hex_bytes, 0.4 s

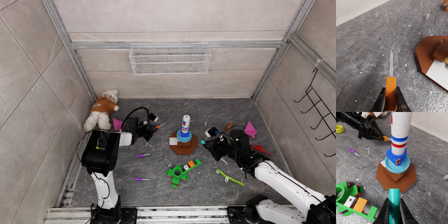R 188 734 406, -63 54 56, 67 0 75, 15. L -77 834 565, 65 53 54, 64 -1 -77, 13. Camera 897, 0 77 64, 100 0 0

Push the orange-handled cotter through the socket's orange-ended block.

800800800800800800FFF9119767444F08239CFFFF
